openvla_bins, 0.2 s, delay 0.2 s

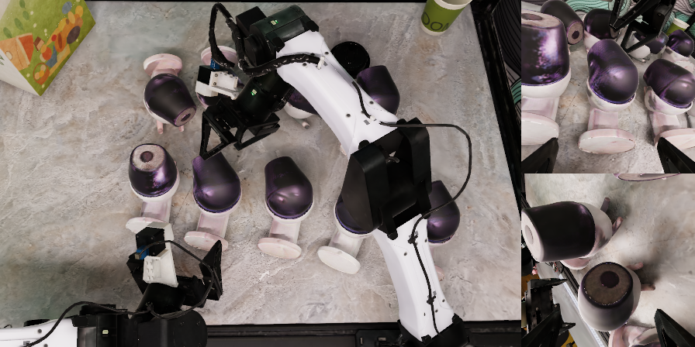R -61 -44 775, -53 66 53, 55 -21 81, 90. L -112 115 736, 27 -66 70, 95 6 -31, 93. Camera 828, 2 -37 -93

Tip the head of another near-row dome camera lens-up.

128 128 128 128 128 128 242 128 128 128 128 128 128 254
